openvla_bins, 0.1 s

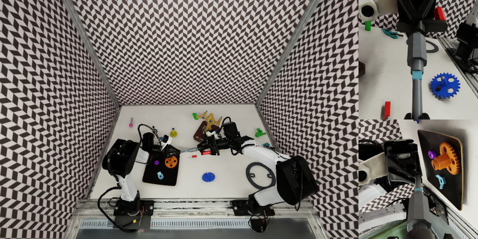R 118 156 795, -92 26 31, 39 74 55, 37. L -6 186 833, 99 10 -4, -9 61 -79, 9. Camera 881, -2 -63 -78

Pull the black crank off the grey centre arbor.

128 128 128 128 128 128 90 128 128 128 128 128 128 0
